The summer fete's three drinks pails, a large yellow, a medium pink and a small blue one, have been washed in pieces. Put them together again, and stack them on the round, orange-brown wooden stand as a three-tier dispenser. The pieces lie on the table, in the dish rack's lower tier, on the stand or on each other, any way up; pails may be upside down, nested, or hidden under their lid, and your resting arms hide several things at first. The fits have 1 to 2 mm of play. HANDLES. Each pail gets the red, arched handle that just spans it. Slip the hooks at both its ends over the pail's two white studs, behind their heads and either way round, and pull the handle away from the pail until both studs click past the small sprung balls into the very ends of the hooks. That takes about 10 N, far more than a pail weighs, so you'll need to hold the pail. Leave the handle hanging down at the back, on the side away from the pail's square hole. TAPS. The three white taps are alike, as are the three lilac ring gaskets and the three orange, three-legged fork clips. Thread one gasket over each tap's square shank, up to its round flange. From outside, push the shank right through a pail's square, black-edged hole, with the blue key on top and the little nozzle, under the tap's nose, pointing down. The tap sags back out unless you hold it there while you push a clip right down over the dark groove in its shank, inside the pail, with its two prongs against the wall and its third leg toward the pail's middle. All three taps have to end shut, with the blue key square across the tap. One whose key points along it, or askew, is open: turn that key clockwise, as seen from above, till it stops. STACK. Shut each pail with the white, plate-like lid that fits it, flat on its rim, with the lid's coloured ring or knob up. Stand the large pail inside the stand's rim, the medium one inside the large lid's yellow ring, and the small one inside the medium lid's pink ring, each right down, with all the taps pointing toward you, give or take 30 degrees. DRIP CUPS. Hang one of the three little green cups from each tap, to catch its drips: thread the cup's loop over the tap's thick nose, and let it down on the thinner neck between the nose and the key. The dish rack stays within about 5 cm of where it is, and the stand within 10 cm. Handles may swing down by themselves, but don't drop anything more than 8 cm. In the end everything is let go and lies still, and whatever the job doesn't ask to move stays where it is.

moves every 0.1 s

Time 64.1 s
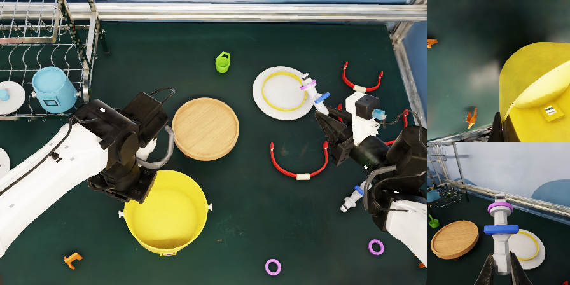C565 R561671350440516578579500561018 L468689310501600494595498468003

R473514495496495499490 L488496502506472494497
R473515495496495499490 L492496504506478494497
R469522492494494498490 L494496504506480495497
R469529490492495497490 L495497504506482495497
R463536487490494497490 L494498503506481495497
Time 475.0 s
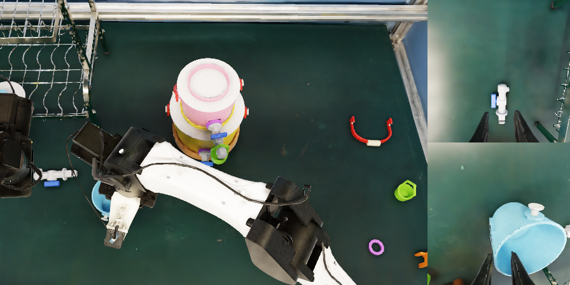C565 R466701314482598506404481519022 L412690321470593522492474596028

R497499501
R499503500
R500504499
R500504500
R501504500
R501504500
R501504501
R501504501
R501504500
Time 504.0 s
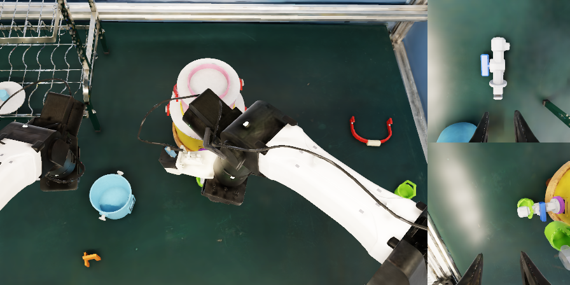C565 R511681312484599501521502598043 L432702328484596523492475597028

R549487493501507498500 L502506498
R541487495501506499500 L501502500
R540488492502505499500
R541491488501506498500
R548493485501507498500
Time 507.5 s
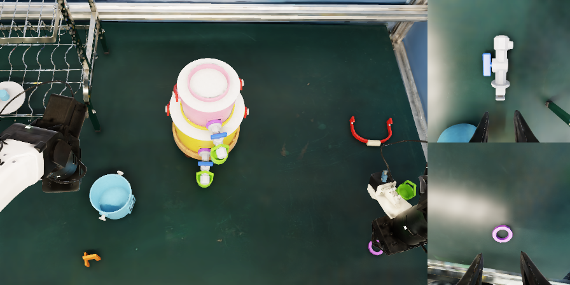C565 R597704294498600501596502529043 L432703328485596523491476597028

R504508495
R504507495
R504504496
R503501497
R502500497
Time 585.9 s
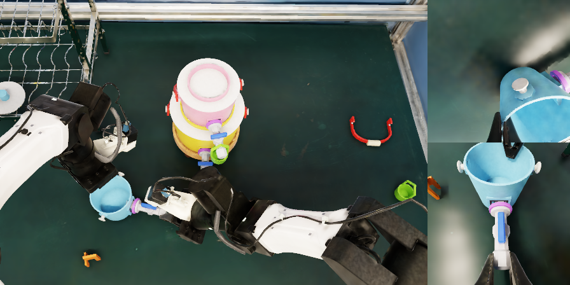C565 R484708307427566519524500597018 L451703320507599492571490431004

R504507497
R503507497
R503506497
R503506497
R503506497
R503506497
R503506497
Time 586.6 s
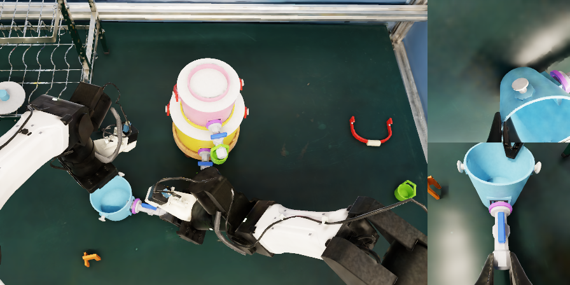C565 R484708307427565519524500597018 L451703320507599492571490431004

R503506497
R503505497
R502505497
R502505497
R502505498
R502504499
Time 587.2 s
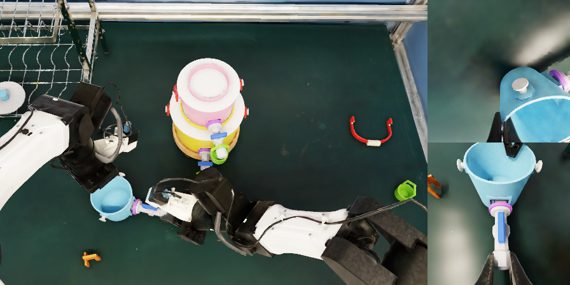C565 R484709307427566518524500597018 L451703320507599492571489430004

R501504499
R501503498
R501503498
R501503499
R501503499
R501503499
R500502499
R500502499
R500502499
R501502500
R498502500499501501490
R495501499499502503490
R492502499500503505490
R491502499500504506490
R493502499500503504490
R495501499501503502490 L502500500
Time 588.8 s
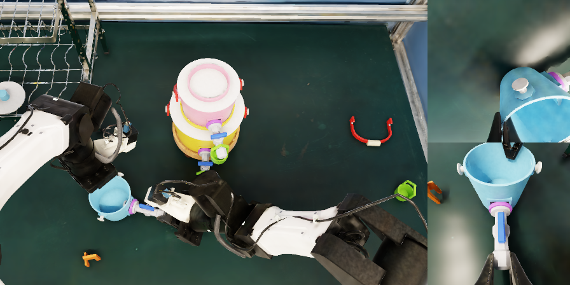C565 R482710307424562519526503597018 L450703320505600492571491430004

R497500499 L502500500
R498501499 L502500500
L502500500
L502500500
L502500500
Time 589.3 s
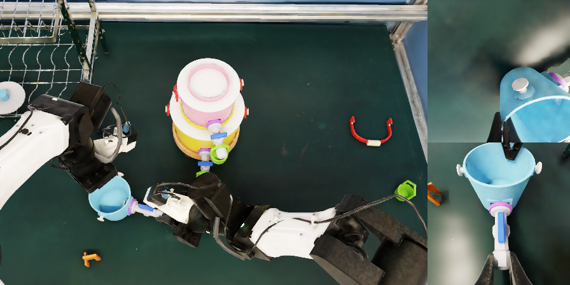C565 R482710307424562520527503596018 L450703320505600492571491430004

L503500500
L503500499
L503500499
L503500499
L503500499
L503500499
L501498499
L500497500
L500497500499500500520
L501497500500500499520
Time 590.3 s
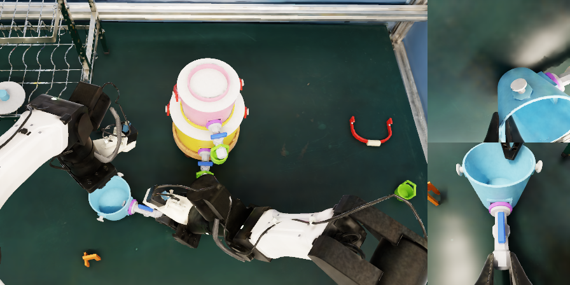C565 R482710307425562521528502596018 L451703320508599492571488431015

L499497501500500501515
L494498502501500504500
L492499503502500505500
L492499502501501505500
L491491502501501505500
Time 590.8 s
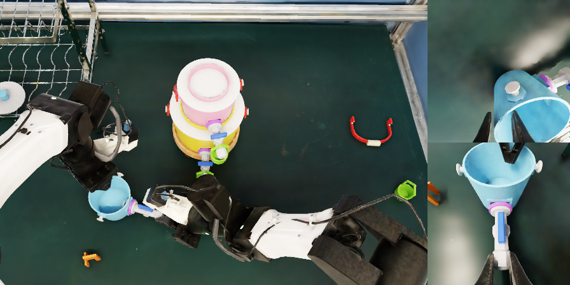C565 R481710307424562521528502596018 L452702320510599492571487431022

L492483503501501504500
L493475501500501503500
L493471498
L492470488500502503500
R500498500 L491470480501503503500
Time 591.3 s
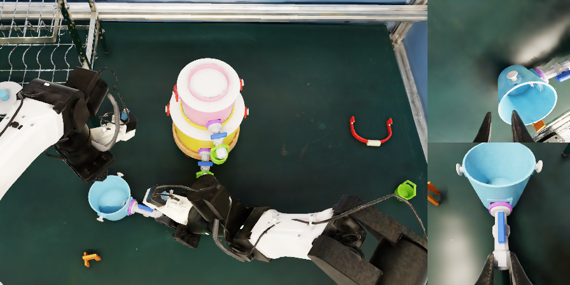C565 R481710307425562521528502596018 L451694322508599493571490431022

L489471468501506503500
R500498500 L489473460502508503500
L490481457501509504500
L490487453500511505500
L489491454500512505500
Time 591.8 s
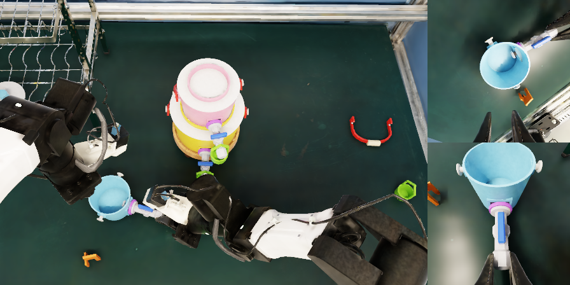C565 R481710307425562521528502596018 L449683311506600499567495426022

L487493453500512505500
L487497452501514505500
L487501451502516505500
L489505463501513504500
L492509471500514504500
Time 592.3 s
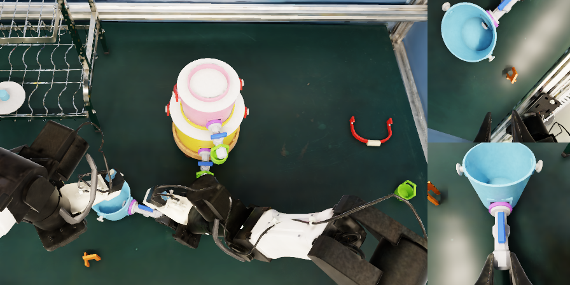C565 R482710306425562521528502596018 L446680292503600502554500416022

L496514476500515504500
L502522480499518504500
L507525485500520503500
L509525493501518502500
L509524497502516501500
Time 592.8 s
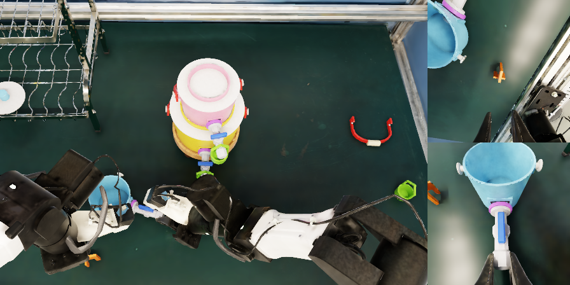C565 R482710306425563521528502596018 L448686284500600498537499407022

L508521500502514500500
L507518501502512500500
L505513501501509501500
L503513501501507501500
L501514500500505501500
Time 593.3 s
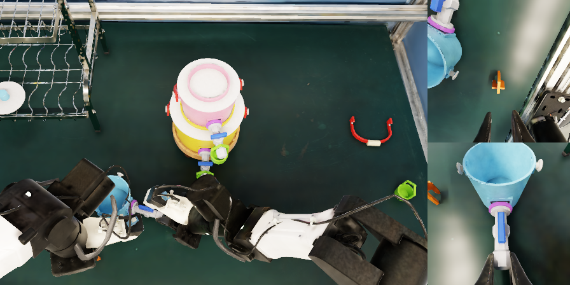C565 R482710306425563521528502596018 L451691284501600500526500403022

L500515499500504501500
L500515499500504501500
L501515499500505501500
L500513499500504501500
L500511499500504502500
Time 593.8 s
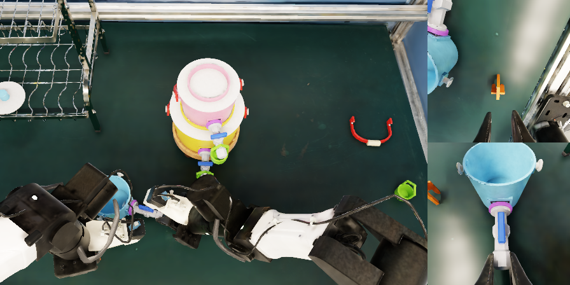C565 R482710306425563521528502596018 L451694283501600500524500403022

L499508499500503501500
L499507499500503502500
L498507499
L497507498
L497506498
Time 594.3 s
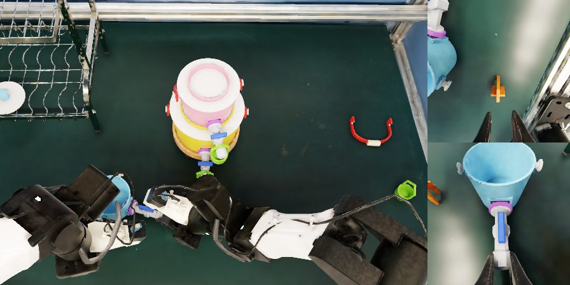C565 R482710306425563521528502596018 L451696283500600500522500402022

L498503500
hold
hold
hold
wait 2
L501505500
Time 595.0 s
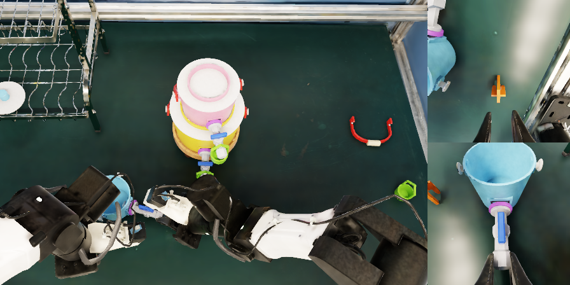C565 R482710306425563521528502596018 L451697283499600500521500402022

L501509501499499500500
L501514501
L501515502
L502515503
L503514503
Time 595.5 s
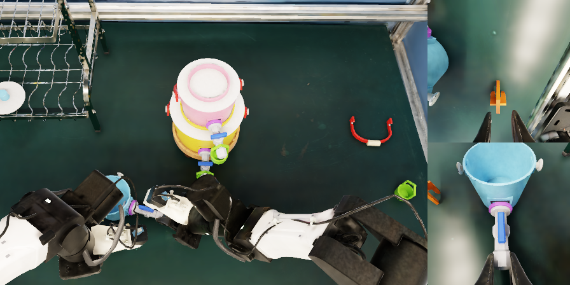C565 R482710306425563521528502596018 L451702283498600499521499402022

L503509503
L503507503
L502507503
L502508501
L501509501
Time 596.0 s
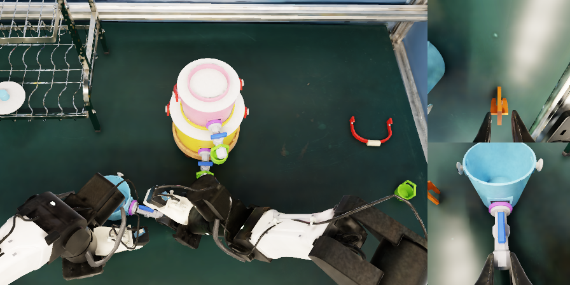C565 R482710306425563521528502596018 L451706284499600499521500402022

L502509501
L501509501
L502506501
L502503502
L502501502
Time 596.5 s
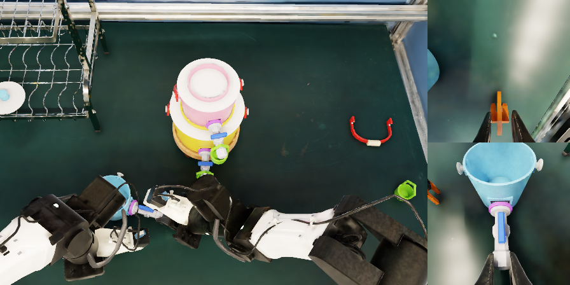C565 R482710306425563520528502596018 L451708284499600499521500402022

hold
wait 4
L500501499
hold
hold
hold
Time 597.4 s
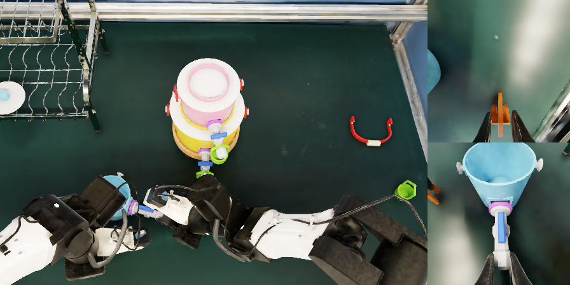C565 R482710306425563520528502596018 L451708284499600500521500402022

L500501499499500500477
L500501499499500500477
L501501499499500500493
L500501502
L499501502
L499501502
L499501502
L500501502
L500498502
L500496502
L500491501
L500486501
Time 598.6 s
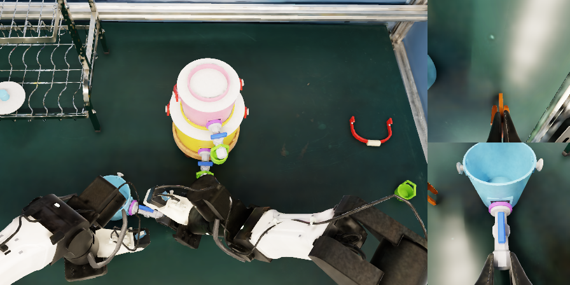C565 R482710306425563520528502596018 L451708283499600498521498402004

L501478502
L501471502
L500475500
L498482498
L496489496
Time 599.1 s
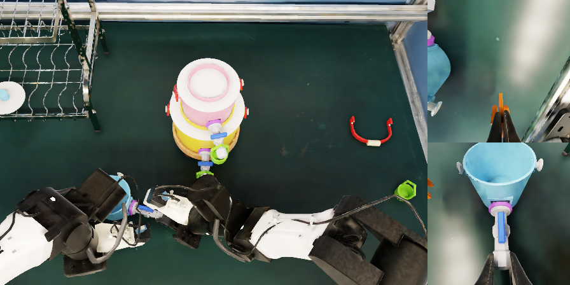C565 R482710306425563520528502596018 L452703285499600499521500402004

L497491497
L499491499
L499491499
L500492500
L500494501
